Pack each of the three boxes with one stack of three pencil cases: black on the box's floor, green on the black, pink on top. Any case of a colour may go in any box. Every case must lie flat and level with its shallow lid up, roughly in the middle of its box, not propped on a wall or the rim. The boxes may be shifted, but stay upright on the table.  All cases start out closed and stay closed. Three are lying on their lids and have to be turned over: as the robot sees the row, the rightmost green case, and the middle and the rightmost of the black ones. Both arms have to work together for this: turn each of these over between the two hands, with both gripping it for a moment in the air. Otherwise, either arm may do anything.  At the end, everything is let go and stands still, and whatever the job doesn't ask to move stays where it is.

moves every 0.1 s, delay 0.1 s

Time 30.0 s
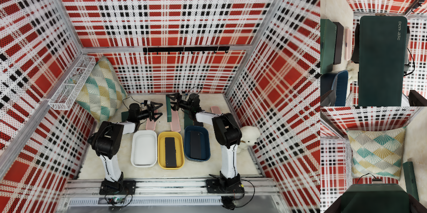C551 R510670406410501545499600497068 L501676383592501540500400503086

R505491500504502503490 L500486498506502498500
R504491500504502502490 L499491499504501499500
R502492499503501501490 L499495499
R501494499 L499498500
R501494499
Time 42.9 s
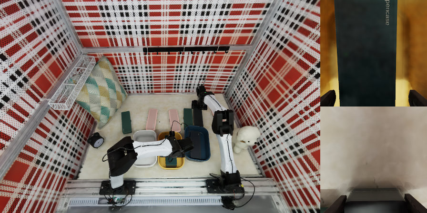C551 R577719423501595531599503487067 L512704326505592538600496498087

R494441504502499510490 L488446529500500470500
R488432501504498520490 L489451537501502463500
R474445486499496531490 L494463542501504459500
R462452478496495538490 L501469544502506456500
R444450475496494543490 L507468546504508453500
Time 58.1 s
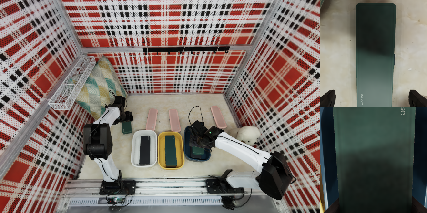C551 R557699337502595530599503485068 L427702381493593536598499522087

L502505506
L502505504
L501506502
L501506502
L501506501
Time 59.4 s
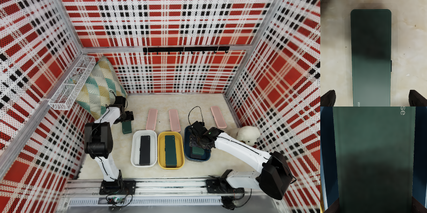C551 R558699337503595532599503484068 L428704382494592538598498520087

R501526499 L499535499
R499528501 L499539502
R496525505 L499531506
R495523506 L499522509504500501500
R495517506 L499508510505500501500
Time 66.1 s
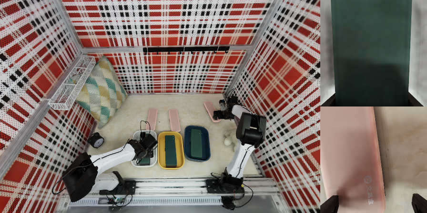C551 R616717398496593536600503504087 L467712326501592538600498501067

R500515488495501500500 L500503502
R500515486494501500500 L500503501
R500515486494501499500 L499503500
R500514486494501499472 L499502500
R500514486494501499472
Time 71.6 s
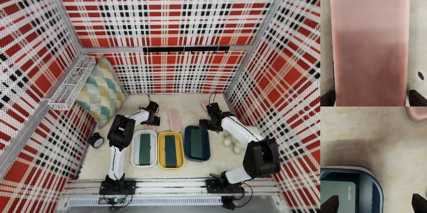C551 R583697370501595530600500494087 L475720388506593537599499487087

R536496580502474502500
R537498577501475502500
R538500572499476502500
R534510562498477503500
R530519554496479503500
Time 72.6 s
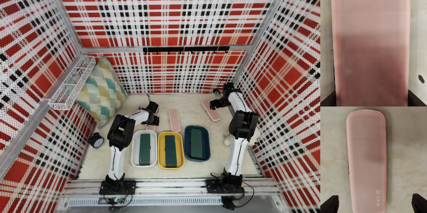C551 R608701413492595531596499527087 L475720388506593537599498487074

R495512500498496505500 L502459504
R495512500498497505500 L501433494500498500490
R495512500498497504500 L501413484502497499490
R496510500498498504500 L495420452502495499490
R498505500 L492435428502494499490
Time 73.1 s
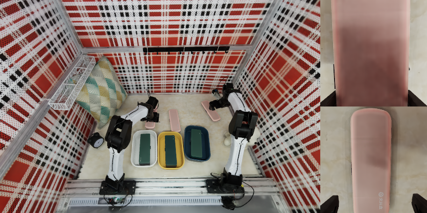C551 R607704412489595529595502530087 L474701386506593538599499489074

L490462408500493500490
R500496501 L488482403498492500490
R501497501 L487490407498491500490
R502498500 L486490410500490500490
R502500499 L487495419501489499490
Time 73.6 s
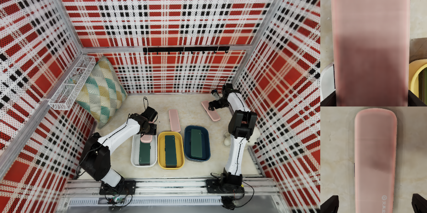C551 R606704413487595529595504531087 L471691346504593536600499492074

L486503424501489499490
L487516450500489500490
L489523472500490501490
L493517493501492501490
L497506501503494500490
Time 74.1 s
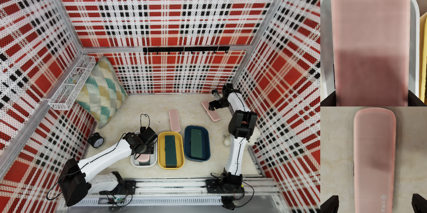C551 R606704413487595529595504531087 L466697325501594534600500498074

L502497505504496499490
L502496504503497499490
L501497503503498499490
L501497502
L501497502
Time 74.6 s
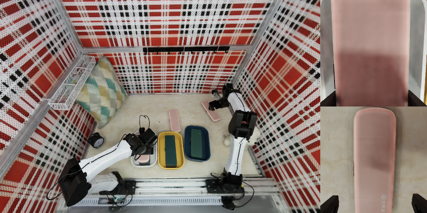C551 R606704413487595529595504531087 L467697325501593537600498501074

L500498501
L500498501
hold
hold
hold
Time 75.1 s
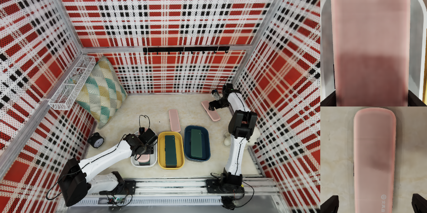C551 R606704413487595529595504531087 L467697326501592538600498502074

hold
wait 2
R499512498500501500500 L500509499
R499524497500503500500 L500518499500501501490
R499534498 L499525499
R501530505504503499500 L500525500
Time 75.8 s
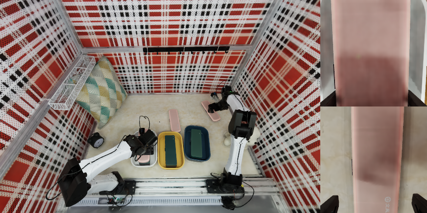C551 R606714409486596523595506529087 L467701325501593538600499502074

R502520512507502499500 L502520502
R502515513507501499500 L502517503
R502507513506501499500 L502511502
R501503510505501499500 L501508501
R500502507503501500500 L500506501
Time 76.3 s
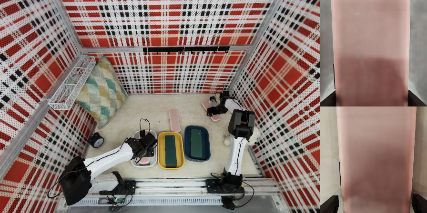C551 R607720410488595528596504529087 L467705326502592539600497501074

R500503504 L499506500
R500501504 L498506499
R500501504 L497506498
R499501503 L497505498
R500502502 L498503499
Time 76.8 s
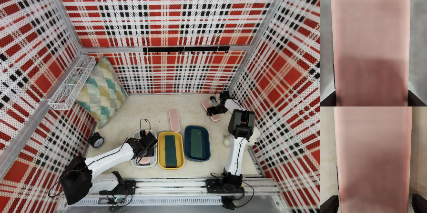C551 R607720411488595529596503528087 L467706326501592539600498501074

R500502502500500500472 L499502500500501500514
R499502501500500500472 L499502500500501500514
R500501501500500500485 L499501500500501500511
R500501500500500500486
R499501500500500500486
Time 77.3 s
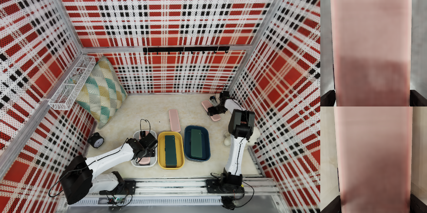C551 R607721411488595530596503528074 L467707325501592539600498501087

R500501500500500500486
hold
hold
R500482502 L502479502
R500462504 L504459505
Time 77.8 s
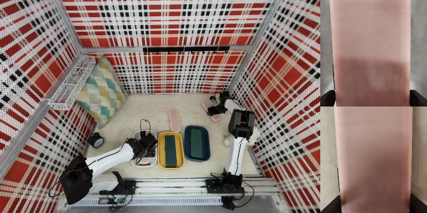C551 R607720411488595530596503528074 L467707325501592538600499500087

R494437496500503500490 L488442520
R488418486500506500490 L469436532
R472427456498509501490 L447451535499500501500
R459431436500510500490 L443465532497504502500
R450446421501512500490 L458480522496508502500
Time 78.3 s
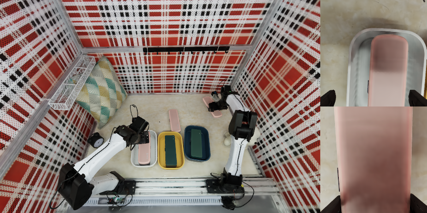C551 R601703404490596528598505521074 L453685340498591542600497510087

R450461422503513500490 L473485517497510500500
R454474428505515499490 L494492509497511499500
R457480431505516499490 L502496504498509498500
R458480432506517499490 L506497501499506498500
R458478433507517500490 L506496501499504497500
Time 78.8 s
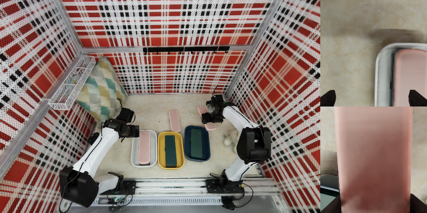C551 R578695370493597525599504509074 L445683344499592540600500503087

R459480430506518500490 L505496501500502497500
R461483428505519500490 L505496502500502497500
R467495430503520500490 L504496502
R474505433502521499490 L503497502
R490516455501519498490
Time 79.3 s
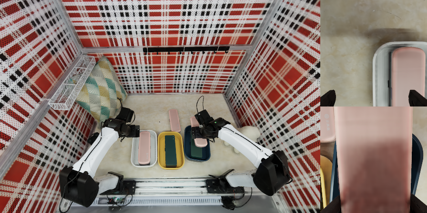C551 R557693342496595530600505498074 L446682345502592540600497500087

R502520475502515498490
R511512494504513498490
R509502501505508499490
R504494505506504500490
R503493504506502500490
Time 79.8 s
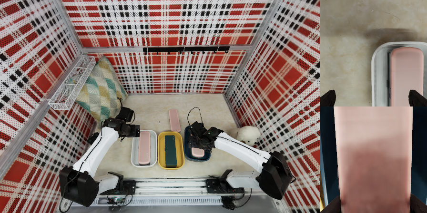C551 R556699335501596528599503485074 L446682345503592539600497500087

R504494502505501499490
R505494501504501499490
R505495500503500499490
R503495500
R502498500
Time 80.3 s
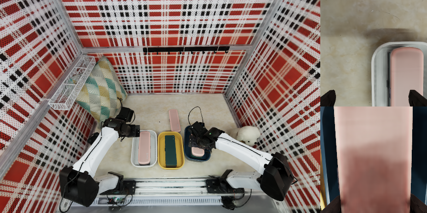C551 R557698336501595532599504484074 L446682345503592539600497500087

R502500499
hold
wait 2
R501509499500500500490
R501517498501501499490
R500521499
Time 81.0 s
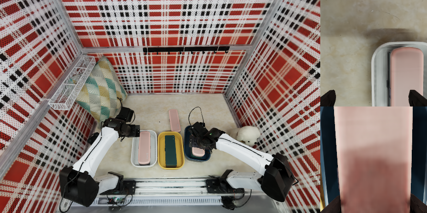C551 R558700334503595531599502484074 L446682345503592539600497500087

R497519503
R494513507503501503490
R494511508503501503490
R494507507502501502490
R495505506
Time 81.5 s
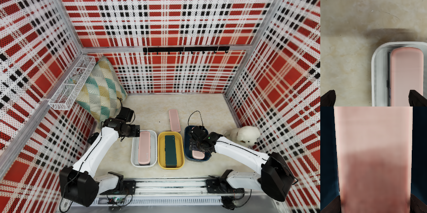C551 R559706334503595532599502485074 L446682345503592539600497500087

R496503505
R497502504
R498502504
R498502503
R498502503
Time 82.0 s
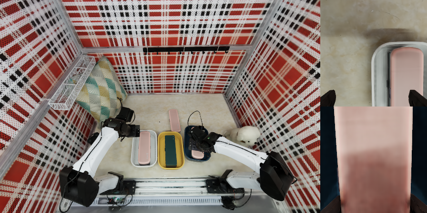C551 R558706334503595533599502485074 L446682345503592539600497500087

R498501503
R498501503500501501515
R499501502500501501515
R499501502500501501512
hold
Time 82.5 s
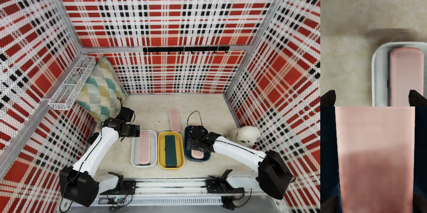C551 R557707335502594533599503484087 L446682345503592539600497500087

hold
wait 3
R499483501
R498466503
R488455520500498500500
R480453533500496500500
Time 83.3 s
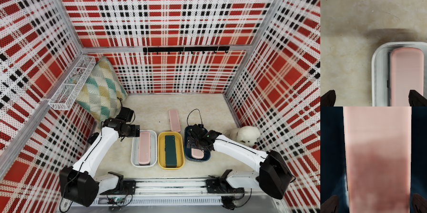C551 R555698338501594535598505483087 L446682345503592539600497500087

R472474547497493498500
R467494554495490497500
R463507559495488497500
R460509562497486498500
R457507565499486500500
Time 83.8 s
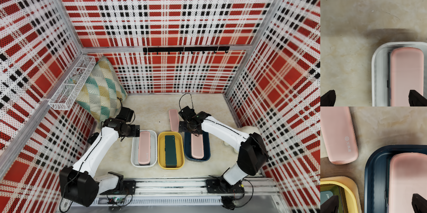C551 R542693363501595533599503490087 L446682345503592539600497500087

R456507567500486501500
R462515558499487501500
R468524547498488500500
R481529525497491499500
R489529511497493499500
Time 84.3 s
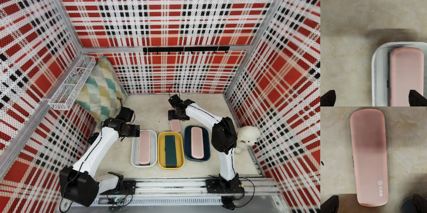C551 R528700386496594533600504502087 L446682345503592539600497500087

R494518503498495500500
R495510503500496501500
R496509502
R497509501
R498509500
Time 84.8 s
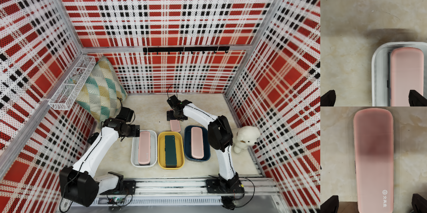C551 R527702387495594533600503504087 L446682345503592539600497500087

R498509500
R499508499
R499506499
R499504499
R499501500
